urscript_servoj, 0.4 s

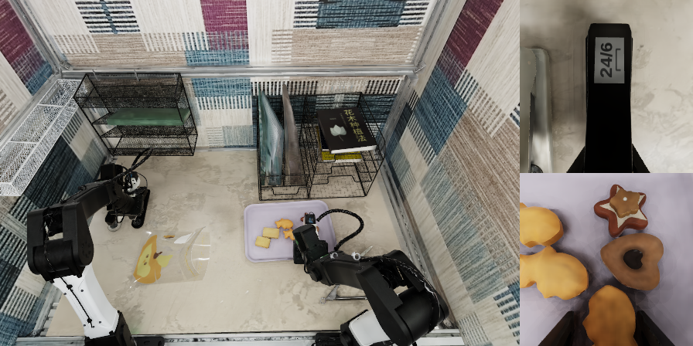R joints 28 83 23 7 18 23, 291 -214 16, 63 -2 -78, -2 -100 0, 52. L joints 11 112 75 -32 4 10, 430 374 44, 35 0 -94, -1 -100 0, 27. Camera -123 -68 909, 63 0 -77, -2 -100 -2
servoj([0.4838, 1.4476, 0.4008, 0.1138, 0.3112, 0.3936]) # right
rq_move(111) # right
servoj([0.1881, 1.9534, 1.3073, -0.5596, 0.0628, 0.1801]) # left
rq_move(179) # left

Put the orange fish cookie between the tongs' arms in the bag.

servoj([0.4868, 1.4570, 0.3880, 0.1423, 0.3023, 0.3724]) # right
rq_move(110) # right
servoj([0.1883, 1.9894, 1.3002, -0.5387, 0.0620, 0.1807]) # left
rq_move(106) # left
